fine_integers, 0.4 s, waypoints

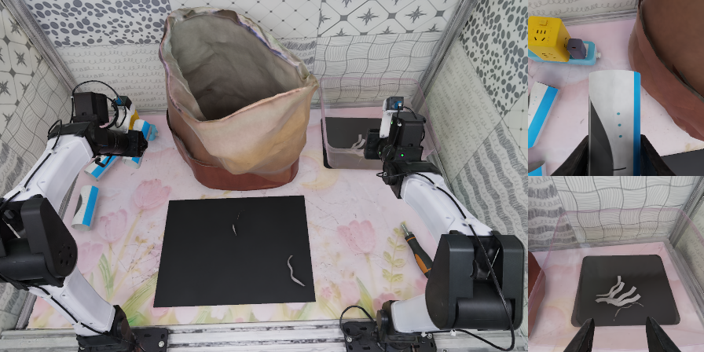R 447 -333 201, 86 -8 -51, -9 -100 1, 43. L 473 311 167, 58 -11 -81, -15 -99 3, 41. Camera -88 -40 850, 54 1 -84, -3 -100 -3
44704,-33296,20069,26780,-1199,15328,4329,47257,31125,16698,29147,-2124,9390,4086

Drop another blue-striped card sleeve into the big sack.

30834,-30597,17880,26860,-80,16217,4404,45831,26966,35805,26404,-2257,14417,3938
